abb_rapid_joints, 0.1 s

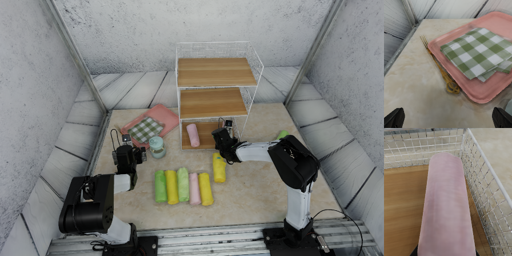R joints 34 114 64 5 37 30, 452 -128 56, 79 -20 -58, -23 -97 3, 35. L joints 1 89 26 36 -11 1, 393 348 85, 87 21 -44, 19 -98 -10, 93. Camera -117 77 830, 64 -3 -76, -6 -100 0
T_ROB_R: MoveAbsJ [33.9,114.5,63.6,4.5,37.4,30.1], vmax, fine, tool0;
T_ROB_R: g_MoveTo 34.9;
T_ROB_L: MoveAbsJ [1.5,88.6,26.1,35.5,-11.2,0.7], vmax, fine, tool0;
T_ROB_L: g_MoveTo 92.6;

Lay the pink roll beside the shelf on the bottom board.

T_ROB_R: MoveAbsJ [32.0,117.8,65.1,8.6,33.7,27.1], vmax, fine, tool0;
T_ROB_R: g_MoveTo 0.0;
